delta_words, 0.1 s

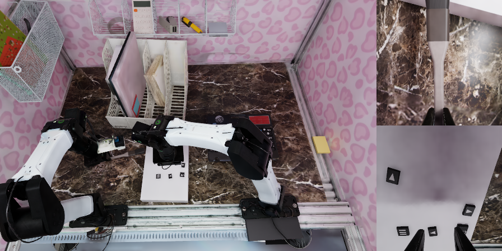R -81 788 298, 2 100 1, 100 -2 7, 33. L -316 784 315, 28 96 5, 24 -2 -97, 10. Camera 875, -2 87 50, 100 2 0

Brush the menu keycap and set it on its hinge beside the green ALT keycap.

R left 24 up 2 near 22 tipnear 1 cw 1 tipleft 1 open 1 L tipaway 0 close 10
